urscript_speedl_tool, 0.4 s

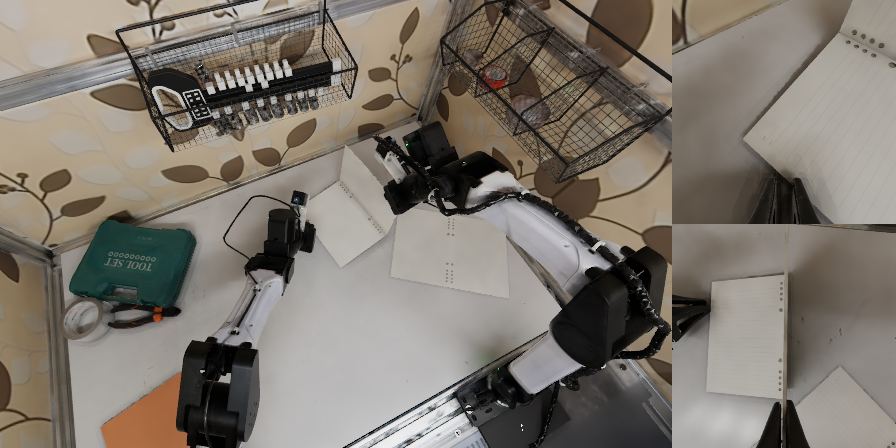R 125 606 373, -35 86 37, 81 9 58, 2. L -81 749 372, 21 64 74, 96 -2 -26, 12. Camera 766, 1 90 44, 100 -1 0

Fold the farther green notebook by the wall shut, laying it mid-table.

speedl(in_tool([-0.001, 0.000, -0.001, 0.01, -0.01, 0.01]), a=5) # right
rq_move(255) # right
speedl(in_tool([-0.004, 0.001, 0.003, 0.00, -0.01, 0.00]), a=5) # left
rq_move(223) # left
